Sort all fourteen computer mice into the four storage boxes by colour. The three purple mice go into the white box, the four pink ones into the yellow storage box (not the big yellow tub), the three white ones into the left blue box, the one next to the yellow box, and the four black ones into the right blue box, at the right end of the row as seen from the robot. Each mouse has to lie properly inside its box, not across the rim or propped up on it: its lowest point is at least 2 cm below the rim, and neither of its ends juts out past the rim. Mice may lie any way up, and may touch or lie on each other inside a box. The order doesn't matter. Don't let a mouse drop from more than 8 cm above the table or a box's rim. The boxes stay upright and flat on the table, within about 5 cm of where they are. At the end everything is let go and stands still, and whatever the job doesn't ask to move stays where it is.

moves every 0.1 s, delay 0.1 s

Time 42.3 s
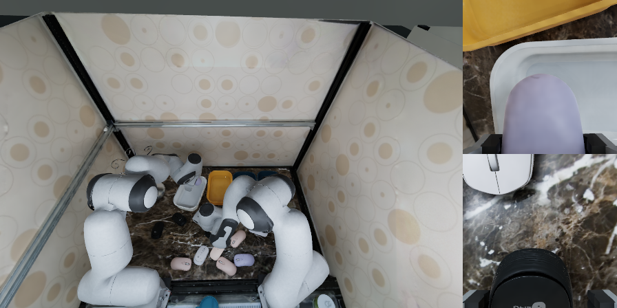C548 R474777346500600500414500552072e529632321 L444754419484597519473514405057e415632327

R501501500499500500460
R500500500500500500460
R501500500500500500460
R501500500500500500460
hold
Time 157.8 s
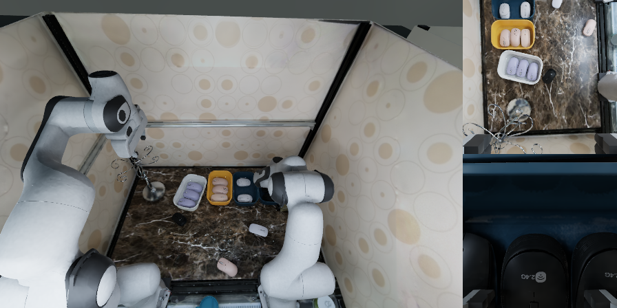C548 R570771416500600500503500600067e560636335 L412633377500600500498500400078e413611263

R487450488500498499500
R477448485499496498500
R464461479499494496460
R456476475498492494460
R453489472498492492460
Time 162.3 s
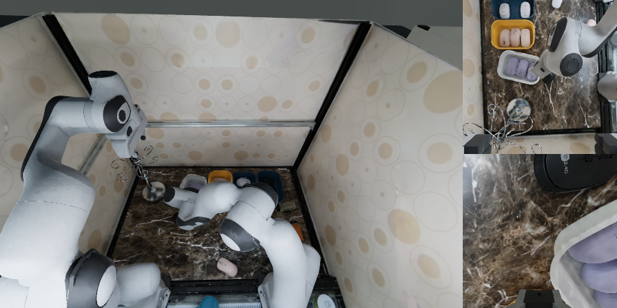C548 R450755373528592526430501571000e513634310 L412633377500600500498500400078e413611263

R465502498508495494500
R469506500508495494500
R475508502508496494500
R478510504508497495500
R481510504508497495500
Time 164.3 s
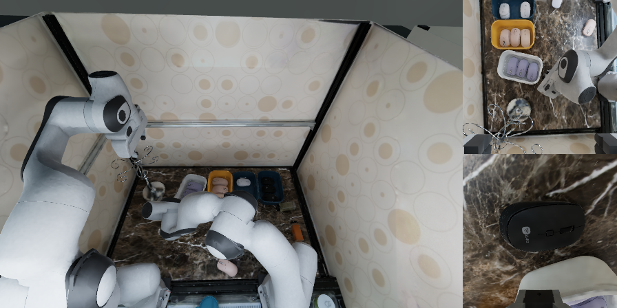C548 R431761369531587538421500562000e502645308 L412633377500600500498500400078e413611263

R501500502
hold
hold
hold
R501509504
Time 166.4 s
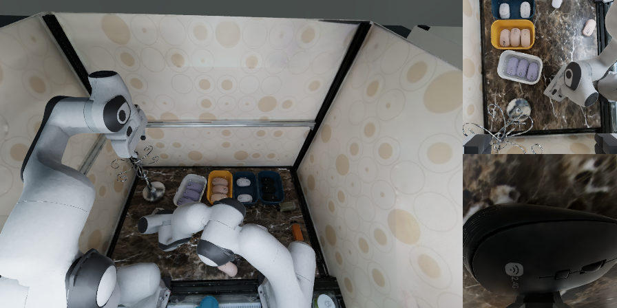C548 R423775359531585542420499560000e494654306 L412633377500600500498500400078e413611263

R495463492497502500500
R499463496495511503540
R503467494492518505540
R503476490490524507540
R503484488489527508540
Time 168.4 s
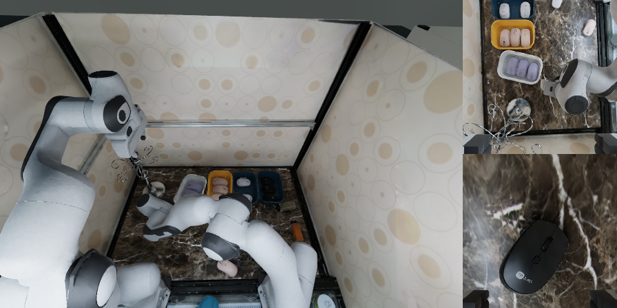C548 R417764352518598500521496598076e499649309 L412633377500600500498500400078e413611263

R506489488499528512500
R506489489500528512500
R506489489501528511500
R507489490501525510500
R507489489501522508500
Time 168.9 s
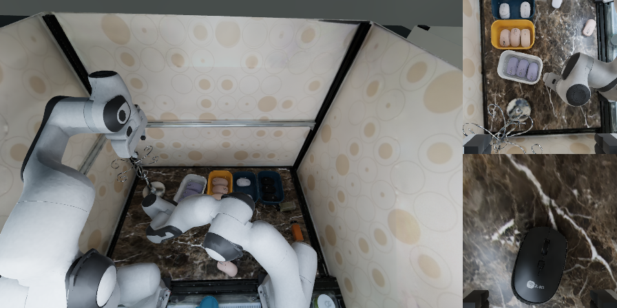C548 R416764350506600500551497586076e500645307 L412633377500600500498500400078e413611263

R507489490500515506500
R507489492499509505500
R507490494498505504500
R507490495498504504500
R507491495498503504500
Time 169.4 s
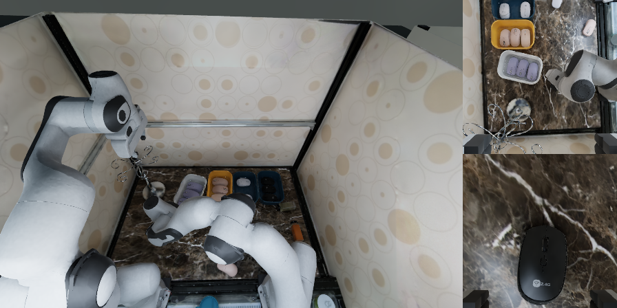C548 R416763349503600502560497580076e501643305 L412633377500600500498500400078e413611263

R506491495498503504500
R507491495498502502500
R506494496
R504497497
R502500498
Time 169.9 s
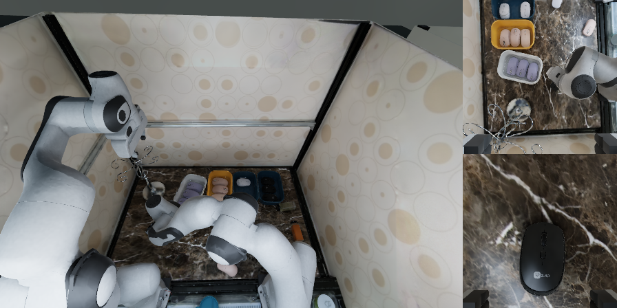C548 R418760348501600500563500578076e503641304 L412633377500600500498500400078e413611263

R500503500
R498503501
R498503502
R497502502
R497502501
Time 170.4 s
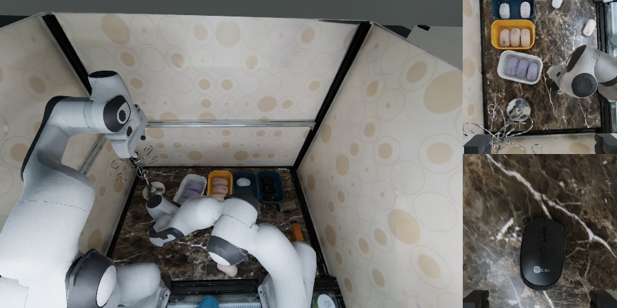C548 R418760347501600500562500578076e503640304 L412633377500600500498500400078e413611263

R497502501
R497502501
R497502501
R497502502
R495514504500506500500
R493525505500511500500
R493536506500511500500
R493542505501508500500
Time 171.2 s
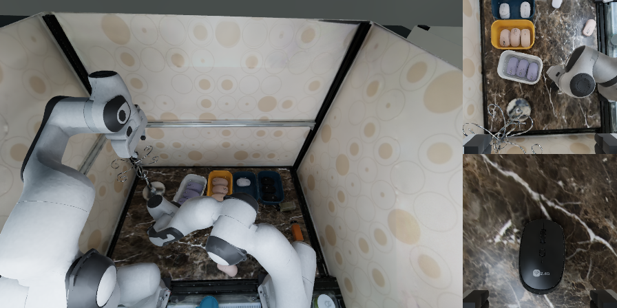C548 R418764348500600499566501575076e501643305 L412633377500600500498500400078e413611263

R495544502501505500500
R498542500501504500500
R499529499500504500500
R498516499500504500500
R497505500500503500500
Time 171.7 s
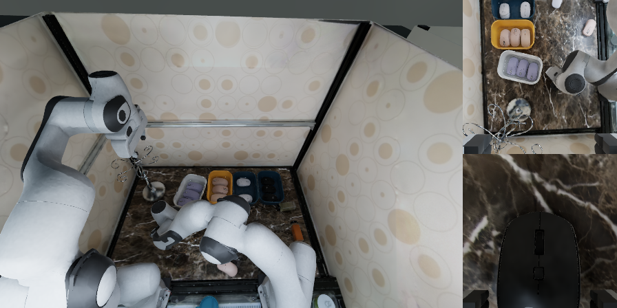C548 R418778348500600499567500574076e497650307 L412633377500600500498500400078e413611263

R496499501501503500500
R496497500501503500500
R497498500500503500500
hold
hold
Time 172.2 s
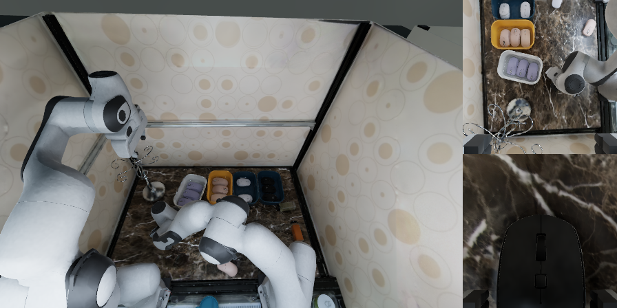C548 R417778348500600500569500573076e496651307 L412633377500600500498500400078e413611263

hold
hold
R501501499500500499460
R501501499500500499460
R501501499500500499460
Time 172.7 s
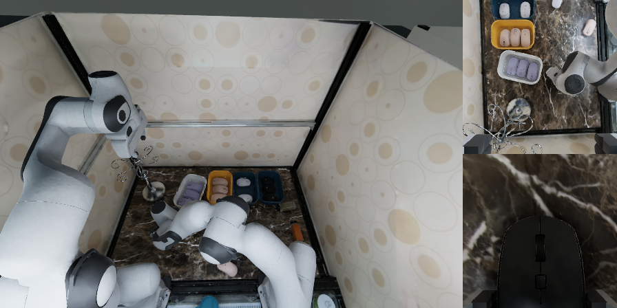C548 R417778348500600500570500572059e496651307 L412633377500600500498500400078e413611263

R501501500500500499460
R501501500500499499460
R500501500500499499460
hold
hold
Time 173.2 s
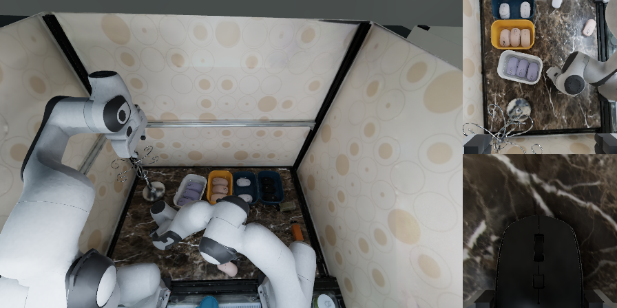C548 R417778348501600499570500572059e496651307 L412633377500600500498500400078e413611263

R503486499 L500508499
R506472498 L500517498
R509460497 L500523497
R517450502501498501490 L500531495
R527445506501497501490 L500536492
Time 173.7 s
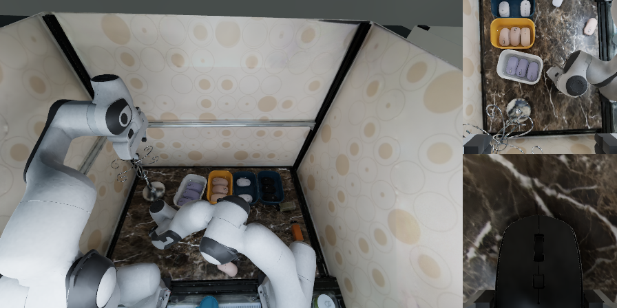C548 R417773348501600499570500572059e498648306 L412638378500600499498499400078e413611262

R530454507501496500490 L500531492
R542462510500494500490 L501535491
R549470512500493500490 L501539490
R552476512500492500490 L501540490
R554475512500492500490 L502545489
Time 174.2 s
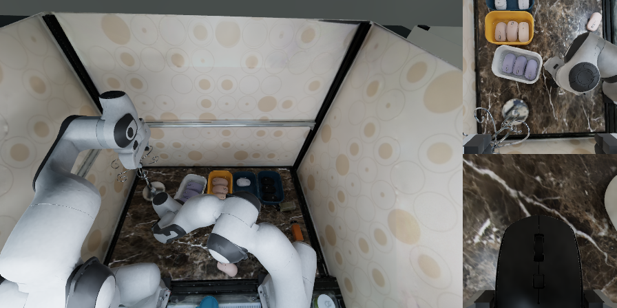C548 R426762353501600499567500574059e506639306 L411652376499600499499499400078e414612258

R554472511501491501490 L502546489
R550470509501491502490 L502543490
R552474510502491502490 L502544490
R554478510502491502490 L502545490
R553483510502491502490 L502542490
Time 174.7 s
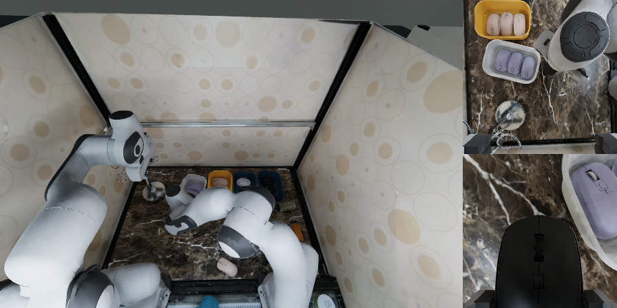C548 R441756359502600498562500579059e514632307 L410669374498600499499499400078e414612255

R554487511502491502490 L502543490
R555489511502491502490 L502543490
R552490510502492502490 L502540491
R553490511502491502490 L502542491
R554489511502491502490 L503543491
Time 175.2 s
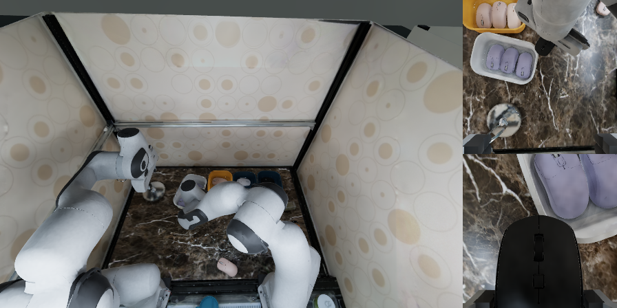C548 R457756365502600498556500583059e521627308 L410685372498600499499499400078e414613254

R552489510502491502490 L503541491
R553489510502491502490 L503542492
R553488510502491502490 L503543493
R551488508502492502490 L503541495
R552489509502492502490 L503544496499501497500
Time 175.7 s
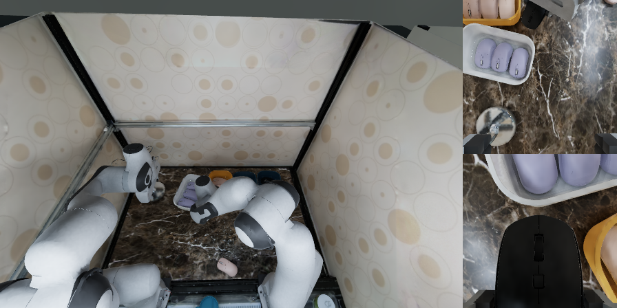C548 R474756372502600498549500587059e528625309 L409701368498600500499500400078e414612254

R552489509502491502490 L504547497499501497500
R550489508502492502490 L504546499499501497500
R551489508502492503490 L504549500498501497500
R552489508502491503490 L504550500498501497500
R549490507502492503490 L504547501498501497500
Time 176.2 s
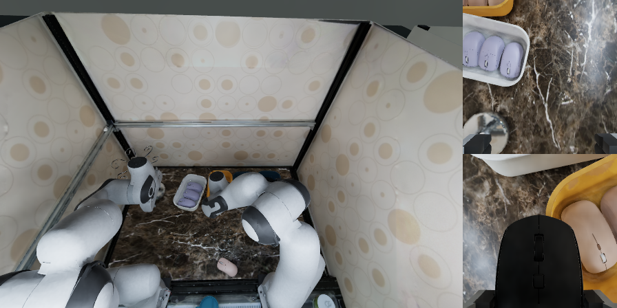C548 R490756378502600498542500591059e534623310 L409717365498600501498501400078e413612259

R550490507501492502490 L504549501498501497500
R549490507501492502490 L504550500498501498500
R546490506502492503490 L504548500
R548490507502492503490 L504535502
R549490507502492503490 L504522504
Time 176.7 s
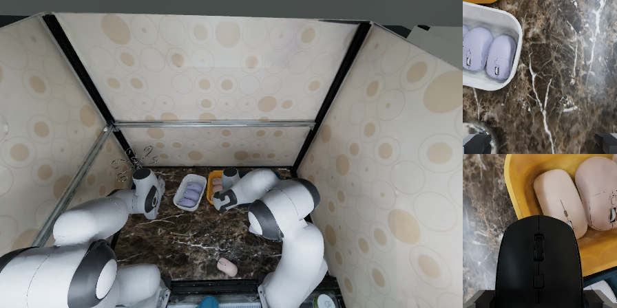C548 R506756384503600498534501594059e539622312 L409733363499600501498501400078e412610268

R547490506502493503490 L504511506
R547490506502493503490 L504505507
R547490506502493503490 L503503507
R544490505502493503490 L503503506
R545491506502493503490 L502503506
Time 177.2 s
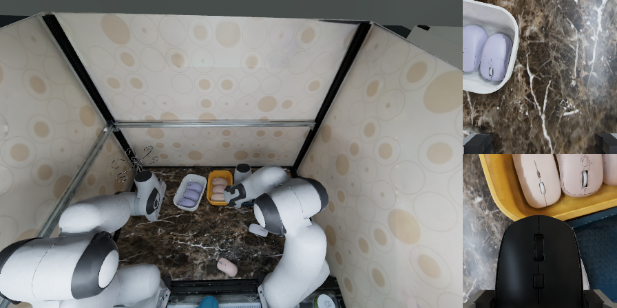C548 R523755391503600498527501596059e544621314 L410735363499600500498500400078e411610272

R545491506502493503490 L501502505
R542491506502493504490 L500502504
R543491508502493504490 L499501502
R544491510502493504490
R541491511502494503490
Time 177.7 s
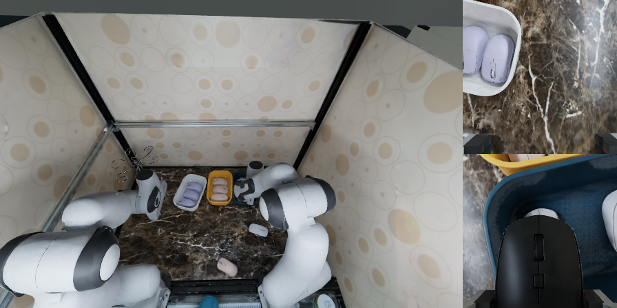C548 R539755395503600498519501598059e549621315 L410736365500600499498499400078e411610275

R542492512502494503490 L500498498
R543494513501494503490 L500498498
R540496512501494503490 L500498498
R542498513500494503490 L500498498
R540500514500494503490 L499498498
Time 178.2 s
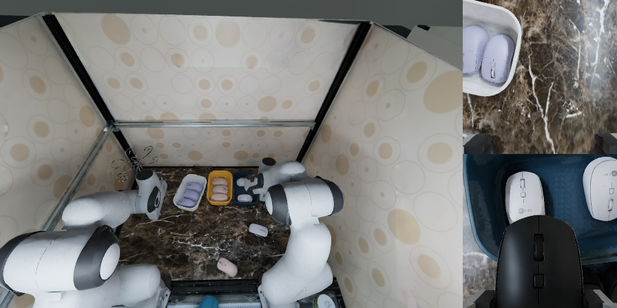C548 R555753401502600500512500599059e554622317 L410736365500600499498499400078e411610275

R536502513500494503490 L499498498
R525503510500495502490 L499498498
R520505508500496502490 L499498498
R516505507500496502490 L499498498
R516505506500496503490 L499498498
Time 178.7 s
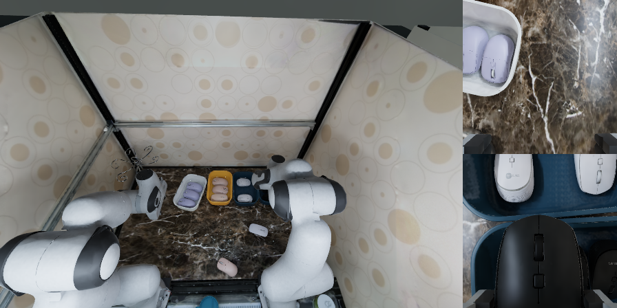C548 R566753405503600500507500600059e557623320 L410736365500600499498499400078e411610275

R516505505500497503490 L499498498
R515504505500498503490 L499498498
R513503504500498503490 L500499498
R511503504500498503490 L500499498
R510503503500498503490 L500500497
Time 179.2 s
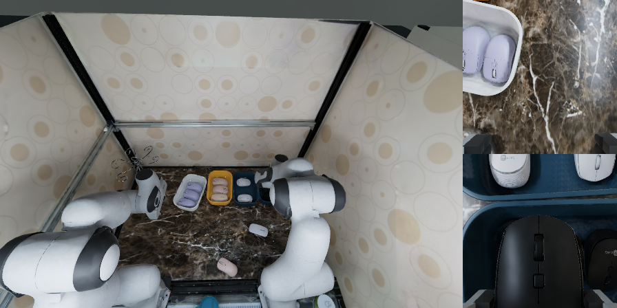C548 R571755407503600499505500600059e558624322 L410735365500600500498500400078e411610274

R509503503500498503490 L500500498
R507502502500498503490
R505501501501498503490
R503501501501499503490
R501500500501499503490
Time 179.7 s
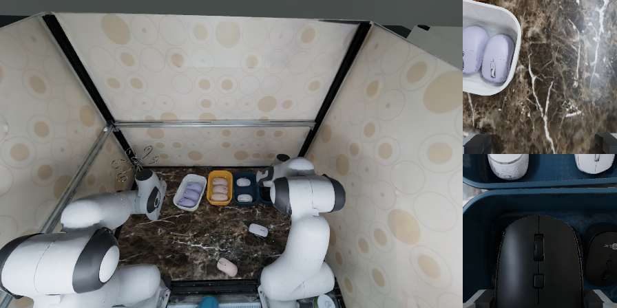C548 R573755407503600499503501600059e559625323 L410735365500600500498500400078e411610274

hold
hold
hold
hold
hold
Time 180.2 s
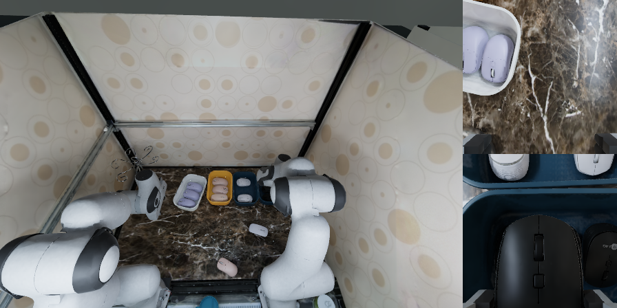C548 R573755407500600499503501600059e559625323 L410735364500600499498499400078e411610274

hold
hold
hold
hold
hold
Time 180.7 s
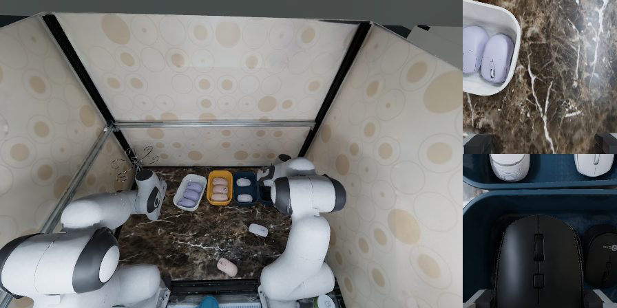C548 R573755408500600500502500600059e559625323 L410735364500600499497499400078e411610274

hold
L505501501e500500502
L518505501500502501500e501500506
L539510500500504502500e502501511
L564516497500506503500e505501519
L588524490501507503500e509502527
L608533480501509503500e514504536
L621540467502511502500e521505543
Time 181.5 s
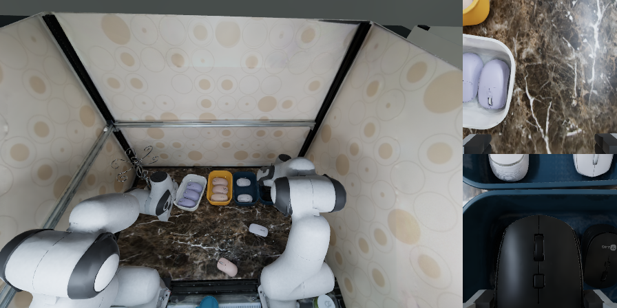C548 R573755408500600500502500600059e559625323 L432737362496600500487500401078e413611276

L627545450501512501500e528508546
L591537461500508500500e524507539
L589537449500508498500e529509537
L588536437499509497500e533511533
L594537417499510496500e540513530
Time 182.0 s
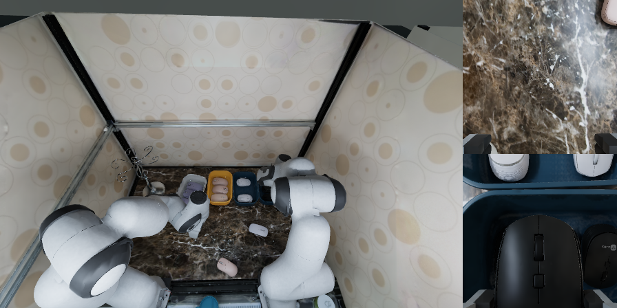C548 R573755408500600500502500600059e559625323 L469748343493600504471502404078e420612282

L573531432498507496500e534511525
L567531424497507495500e537513521
L555529424496506495500e537513517
L549529422496506496500e538514515
L540527426495504496500e536514513
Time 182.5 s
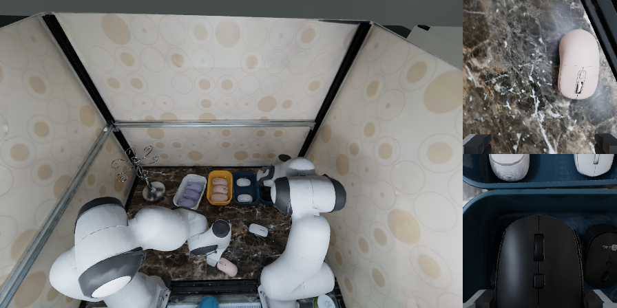C548 R573755407500600500502500600059e559625323 L493755313497600504458502409078e429614285

L530522444495502497500e531512512
L520517468496500497500e523510512
L513513487497498498500
L510511497497497498500
L508510499497497498500
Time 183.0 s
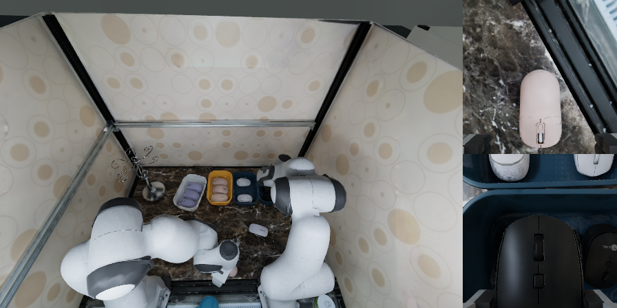C548 R573755407500600500502500600059e559625323 L499758299498600502453501412078e434616285

L508510498497497498500
L507510498497497498500
L506510498497497499500
L504509499498497499500
L503506500
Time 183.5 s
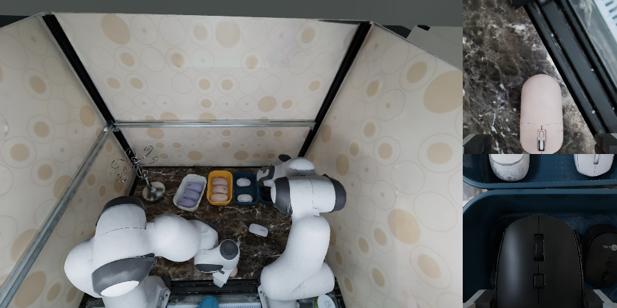C548 R573755407500600500502500600059e559625323 L500760299500600500455500411078e436617287

L502502500
hold
L499497501
L498497501
L498497501
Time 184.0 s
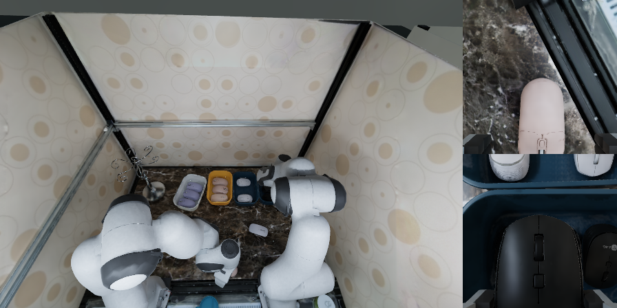C548 R573755407500600500502500600059e559625323 L501762298500600499456499410078e438618289

L498497501
L498497500
L498497500
L498497500
L498497500
L500502500
L502508500
L504514500
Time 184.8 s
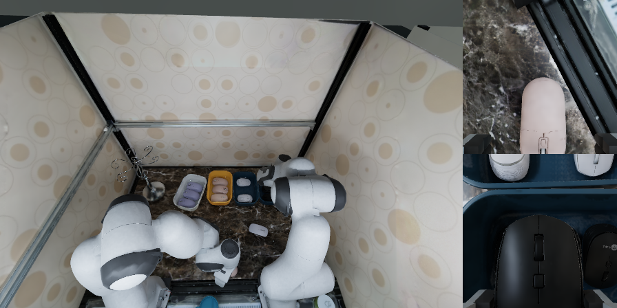C548 R573755407500600500502500600059e559625323 L501762299500600500456500410078e438618289

L506519498499501500500
L507528496
L508534496
L508536496
L507535496497500501500
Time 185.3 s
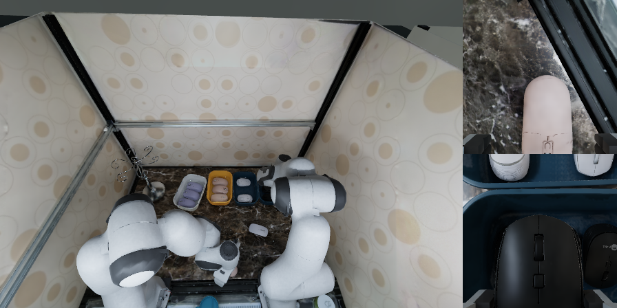C548 R573755407500600500502500600059e559625323 L501766300501600502455502411078e442620291

L505531496
L504526497
L503523497
L502520497
L502520497
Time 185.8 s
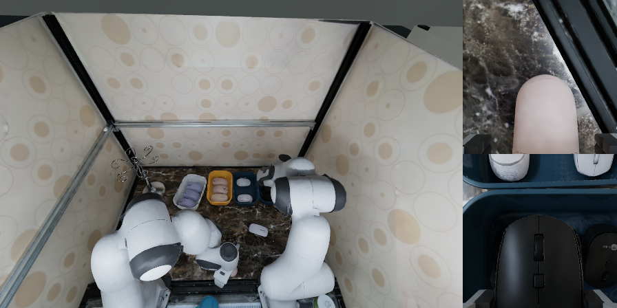C548 R573755407500600500502500600059e559625323 L500772299501600501455501411078e448624293

L502520497
L503518497
L504515497
L505513498
L505511498
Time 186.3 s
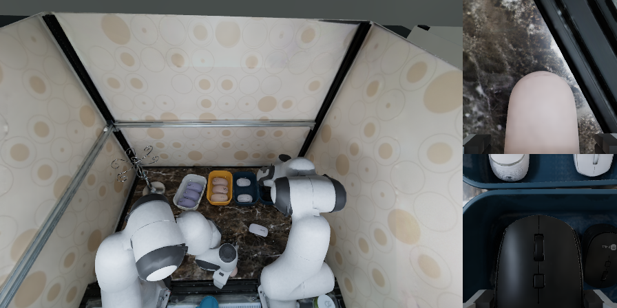C548 R573755407500600500502500600059e559625323 L499775299501600500455501411078e451626294

L505511499
L505511499
L504511499
L503509499
L502505499
hold
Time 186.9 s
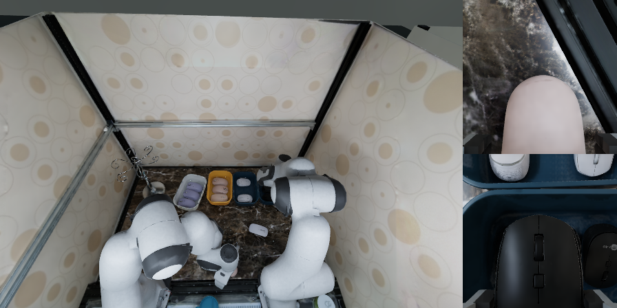C548 R573755407500600500502500600059e559625323 L501778298500600499455499411078e453628295

hold
L500496500
L499496500
L499496500
L499496500
L499496500
L499496500
L499496500
L498497500
L498497500
L497498499501500501460
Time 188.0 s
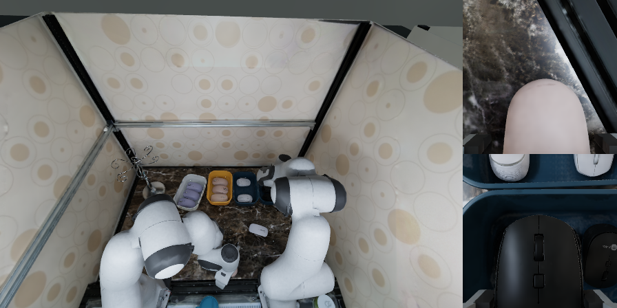C548 R573755407500600500503500600059e559625323 L501778299501600499455500411078e454628295

L497498499500500501460
R501512504 L496499499500500501460
R501523508 L496499500500500501460
R501531506 L496484500500500501460
R501538505 L495469500500500501460
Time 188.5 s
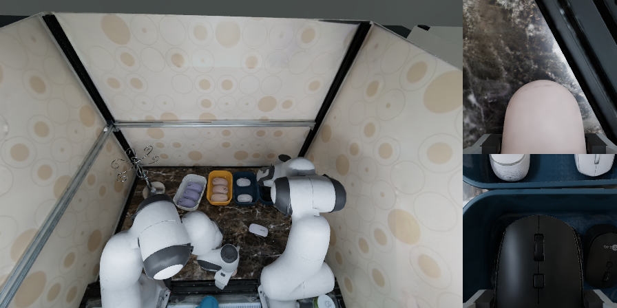C548 R573756407500600500503500600059e559626324 L501777298500600500455500411057e451626294

R500540504 L495459501
R500533505 L496454512500499500490
R500523506 L497454523500499500490
R501515507 L497466523
R501510509501499501514 L496478527500498500490
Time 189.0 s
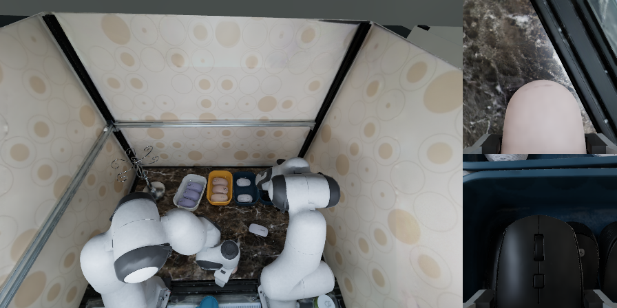C548 R573764406501600499503501600059e559629328 L500763302500600501457501410057e440620292

R501509509501499501509 L496489529499498500490
R500495504501499501509 L497497529498497500490
R499481499 L498500530497497500490
R498472495 L500501527497498500490
R493471483500501500500 L501501531497498500490
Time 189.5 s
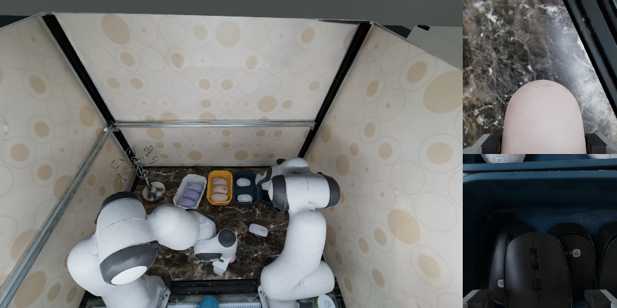C548 R573762407501600501503499600068e558628327 L497760312500600502461502408057e435617291

R488474471499502499500 L503501536497497500490
R484482461498504497500 L503502540497497500490
R482489455498504496500 L504503543497496500490
R481493455498504495500 L504505543497496500490
R483494456499504495500 L504507543497496500490
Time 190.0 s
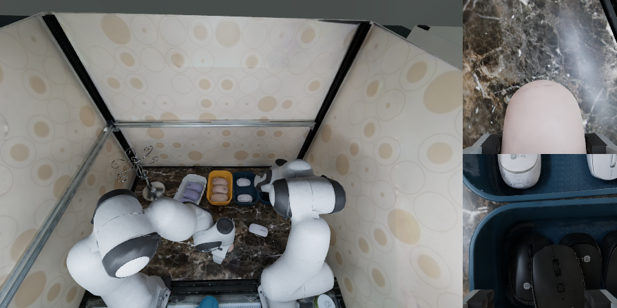C548 R568757398502600500508500600068e557623320 L495758325500600503466503406057e433617294

R484494457499504495500 L505509542496497500490
R484494458500504495500 L505510542495497500490
R484493459500504495500 L506511543495497499490
R484493459500504495500 L506511544495496499490
R484493459500504495500 L506510544495496499490
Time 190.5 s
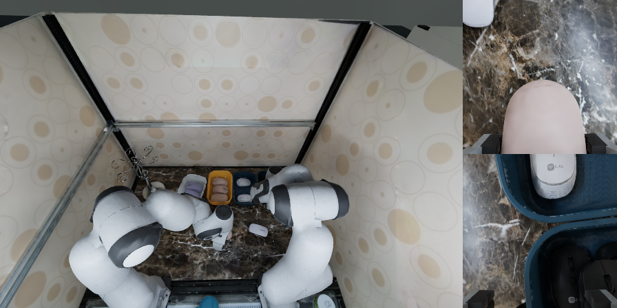C548 R561758386506600498515501599068e555619313 L494757339499600504471504404057e432618298

R483492459501504495500 L505510544495496499490
R483493459501504496500 L506509543496497499490
R483493459501504496500 L505508543496497499490
R483495459500504497500 L505504542496497499490
R483496460500504496500 L505501542495496499490
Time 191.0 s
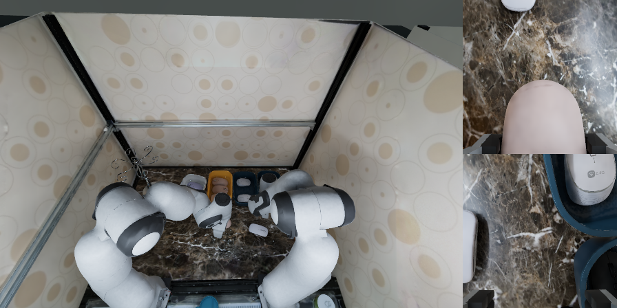C548 R555758373511599496521501598068e555616306 L492756353499600504477504403057e431620303

R483497461500503496500 L505497542495496499490
R483497461501503496500 L505495541495497498490
R483498461501504497500 L505497542496497498490
R483498461501504497500 L505500542496497498490
R483498461500504497500 L505505543495497498490
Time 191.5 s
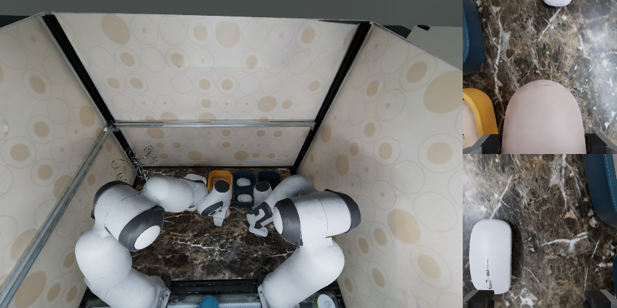C548 R549759361515599494527501596068e555614301 L491750367498600504483504402057e430621306

R482499461500503497500 L505510544495497498490
R482501462500503496508 L505513545495497498490
R482504462500503496508 L505515546495496498490
R488502472501502497506 L506515546495496498490
R493499482 L506514546495497497490
